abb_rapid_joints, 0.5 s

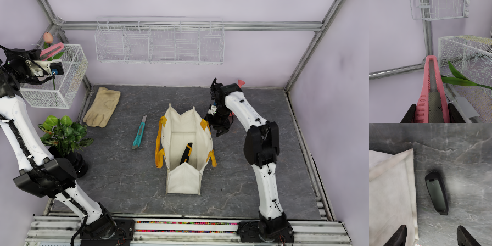R joints 19 136 125 -86 -18 13, 393 -109 88, -20 26 -94, 4 -96 -27, 56. L joints 34 106 134 -50 34 106, 449 491 464, 95 -3 -32, -31 8 -95, 33. Camera -106 6 921, 55 1 -83, 2 -100 0
T_ROB_R: MoveAbsJ [19.5,135.6,124.7,-86.0,-18.1,13.5], vmax, fine, tool0;
T_ROB_R: g_MoveTo 56.3;
T_ROB_L: MoveAbsJ [33.8,105.9,133.8,-49.7,34.1,106.3], vmax, fine, tool0;
T_ROB_L: g_MoveTo 33.4;

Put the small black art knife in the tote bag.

T_ROB_R: MoveAbsJ [20.3,139.1,117.4,-76.8,-18.3,13.3], vmax, fine, tool0;
T_ROB_R: g_MoveTo 55.9;
T_ROB_L: MoveAbsJ [28.6,119.8,151.3,-63.5,25.6,114.1], vmax, fine, tool0;
T_ROB_L: g_MoveTo 0.0;
